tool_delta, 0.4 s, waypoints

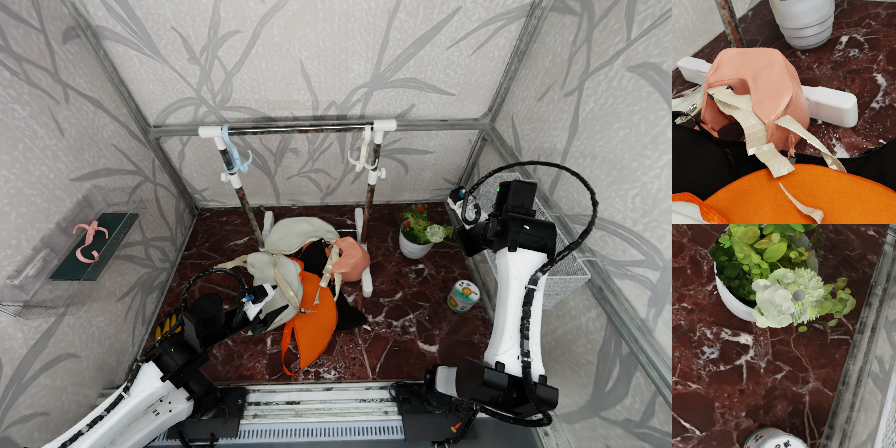R 315 549 427, -1 78 62, 89 -28 35, 36. L -160 667 313, 73 30 61, 57 21 -79, 54. Camera 897, -1 76 65, 100 1 0

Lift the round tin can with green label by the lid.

R448491543508462464501 L500500500500500500501
